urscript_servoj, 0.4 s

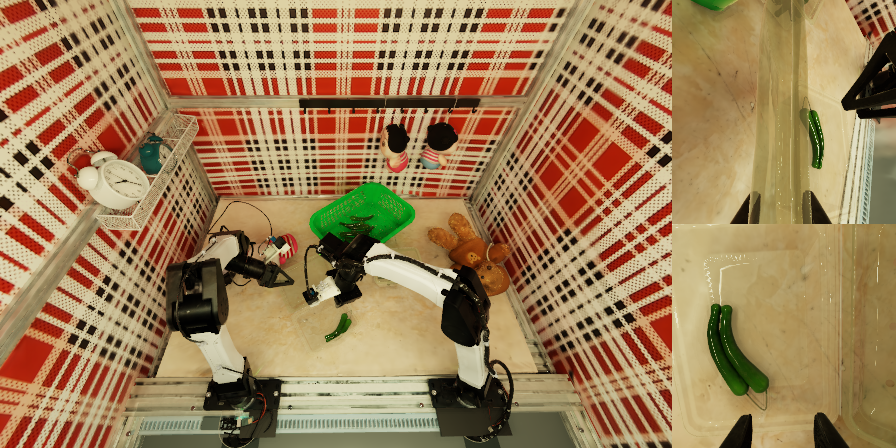R joints 53 115 101 -68 -11 -63, 225 51 117, -9 23 -97, 90 44 2, 37. L joints 6 105 70 -71 56 57, 286 199 119, -8 -85 -53, -63 -37 68, 26. Camera -118 59 880, 64 -1 -77, -1 -100 1
servoj([0.9172, 2.0121, 1.7541, -1.1811, -0.1990, -1.0986]) # right
rq_move(155) # right
servoj([0.1033, 1.8409, 1.2169, -1.2421, 0.9691, 0.9910]) # left
rq_move(184) # left

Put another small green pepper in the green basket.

servoj([0.9840, 1.9919, 1.7336, -1.1947, -0.2281, -1.0901]) # right
rq_move(152) # right
